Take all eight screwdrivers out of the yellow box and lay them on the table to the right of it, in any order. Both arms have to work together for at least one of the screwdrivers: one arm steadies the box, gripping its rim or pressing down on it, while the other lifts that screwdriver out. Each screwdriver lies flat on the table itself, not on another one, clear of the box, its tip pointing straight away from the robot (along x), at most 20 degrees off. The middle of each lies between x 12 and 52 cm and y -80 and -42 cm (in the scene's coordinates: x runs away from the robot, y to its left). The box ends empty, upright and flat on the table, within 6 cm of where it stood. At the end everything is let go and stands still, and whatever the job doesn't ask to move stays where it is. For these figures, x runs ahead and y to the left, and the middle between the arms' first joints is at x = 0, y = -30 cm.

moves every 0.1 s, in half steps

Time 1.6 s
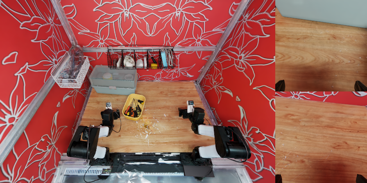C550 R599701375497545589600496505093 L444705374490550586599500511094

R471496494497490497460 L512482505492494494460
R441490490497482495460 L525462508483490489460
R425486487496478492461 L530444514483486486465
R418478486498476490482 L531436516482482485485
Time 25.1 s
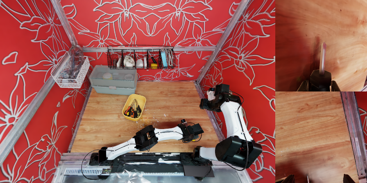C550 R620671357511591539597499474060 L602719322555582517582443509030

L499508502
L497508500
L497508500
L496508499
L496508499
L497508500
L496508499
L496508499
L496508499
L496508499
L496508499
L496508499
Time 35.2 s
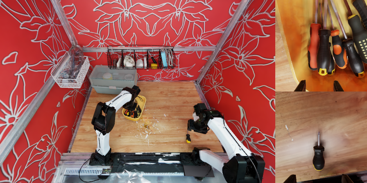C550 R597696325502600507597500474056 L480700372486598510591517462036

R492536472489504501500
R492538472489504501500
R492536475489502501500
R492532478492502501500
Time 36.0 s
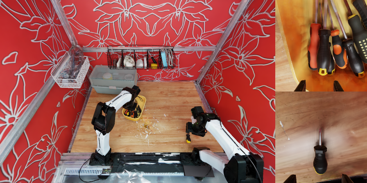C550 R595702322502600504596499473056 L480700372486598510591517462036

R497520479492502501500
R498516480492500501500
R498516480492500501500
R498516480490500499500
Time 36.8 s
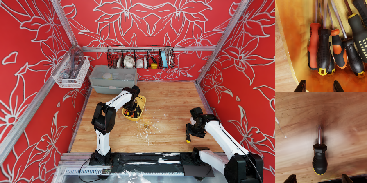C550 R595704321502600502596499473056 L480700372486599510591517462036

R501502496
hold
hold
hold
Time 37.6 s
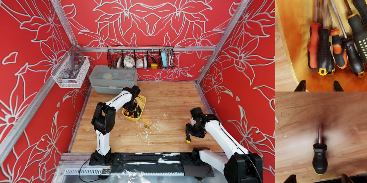C550 R595704320501600501596499472056 L480700372486599510591517462036

R500528494500498500494
R501556490500496500494
R499568492
R499558507506498500500
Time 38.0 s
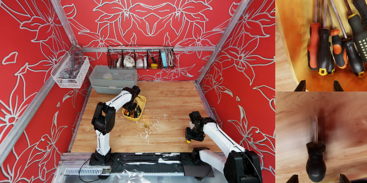C550 R595713315502600496596497474051 L480700372486599510591517462036

R498542524511498499500
R498536527511498499500
R499530523511500499500
R499528520508500499500
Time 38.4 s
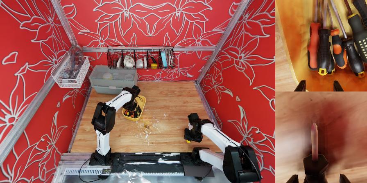C550 R595719316502600497596498474051 L480700372486599510591517462036

R499520517508500499500
R499514517507500501500
R498506514507500501460
R498502512506500500460
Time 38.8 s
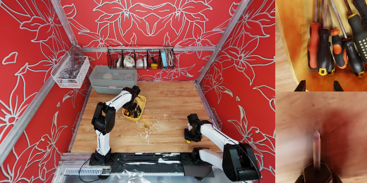C550 R595721317501600499596499474033 L480700372486599510591517462036

R498502509504498498468
R499502507504500498472
R499502507504500498472
R500502506504500498472
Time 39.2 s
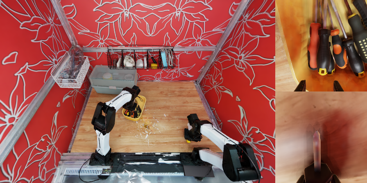C550 R595721318501600499597499474029 L480700372486599510591517462036

R504474508
R505446509503498500490
R525436526504490498490
R542434543504482498490
R559458547501476498490
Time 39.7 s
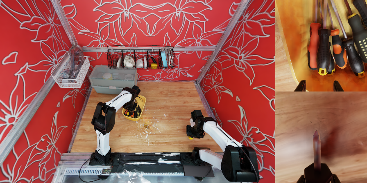C550 R598714322501600502597500475030 L480700372486599510591517462036

R564476548498470499490
R564490551498464499490
R565492560503462500490
R558510559506464500490
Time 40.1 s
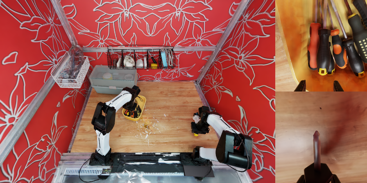C550 R609714328501600497599499487030 L480700372486599510591517462036

R552528557508468499490
R529532543508474499490
R516524534508482499490
R507514526510490498490
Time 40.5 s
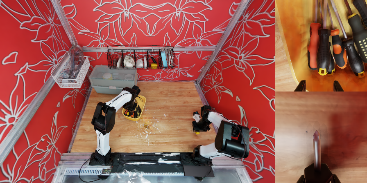C550 R614719333501600498600499497030 L480700372486599510591517462036

R503512515507494501490
R499512507
R499512504
R499508504502500501524
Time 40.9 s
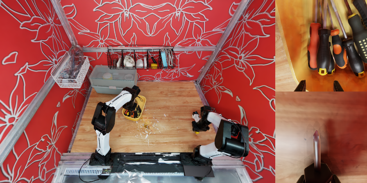C550 R615721334502600500600498499030 L480700372486599510591517462036

R497504503502500501524
R497500503502500501521
hold
hold
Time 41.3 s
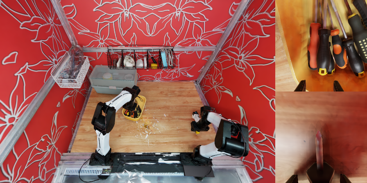C550 R615721334502600501600498499052 L480700372486599510591517462036

hold
R497478500
R497456500
R499426502
R501402508
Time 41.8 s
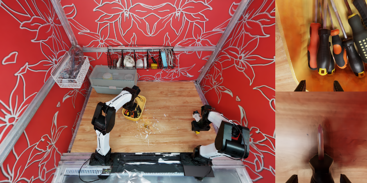C550 R615716334502600500600498499052 L480700372486599510591517462036

R501392511510504501518
R498396506513508500518
R498400509517512501511
R501402517521516500500
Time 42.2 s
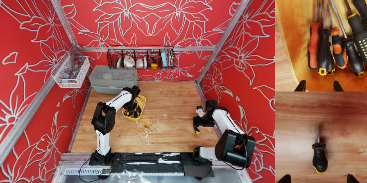C550 R615701337503600509600497497070 L480700372486599510591517462036

R507404532524518499500
R509406542525520498500
R511410549527520499500
R513412553528520498500
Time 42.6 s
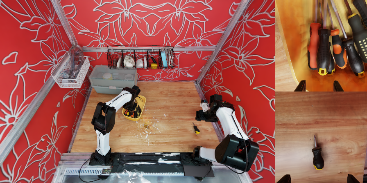C550 R617689343506598520599497488070 L480700372486599510591517462036

R512412557530520499500
R514412561530518499500
R515412563530520499500
R514414564530518499500
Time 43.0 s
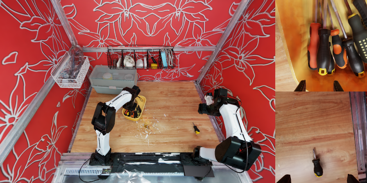C550 R620677352510594533598497479070 L480700372486599510591517462036

R508440546521514500500
R504462529514508499500
R501480517508506499500
R501482514507504498500
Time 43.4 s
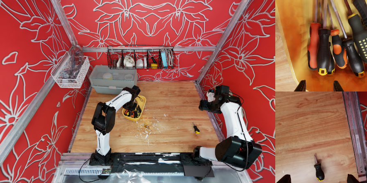C550 R620673355511592537597499475070 L480700372486599510591517462036

R501482514507502498500
R503482515507502498500
R504484514507502498500
R504488511505502497500
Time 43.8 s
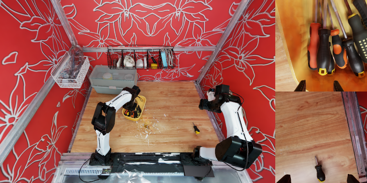C550 R620671356511592538597499474070 L480700372486599510591517462036

R502492507
R502496504
R503496503
R504498501
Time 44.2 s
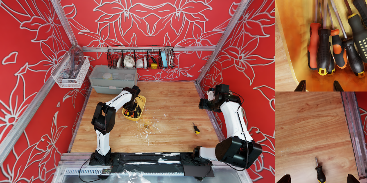C550 R620671357511591539597499474070 L480700372486599510591517462036

hold
hold
hold
L499524507503498497500
L497548513502496494500
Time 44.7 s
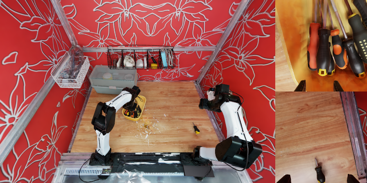C550 R620671357512591539597499474070 L480702371486599509591517462036

L500558513502496494500
L501554517505496494500
L506544518507498495500
L507538516507498495500
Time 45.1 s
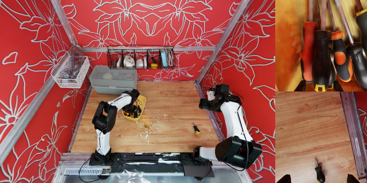C550 R620671357512591539597499474070 L479710371487599509592516463036

L507534516505498497500
L504532514
L504526511
L502522510
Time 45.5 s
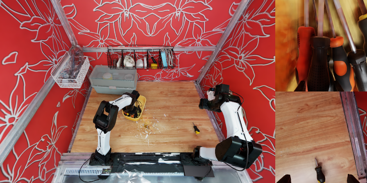C550 R620671357512591539597499474070 L479714372487599510592516463036

L502518510
L502520510
L502520510503498497464
L502520510503498497464
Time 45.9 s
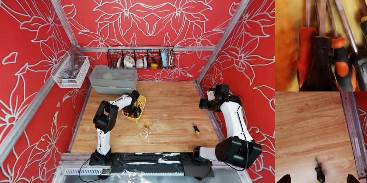C550 R620671357512591539597499474070 L479714372487599511592516463026

L505520507501498496475
L502520504500498497475
L500518506500498497475
L500490506
L500462506
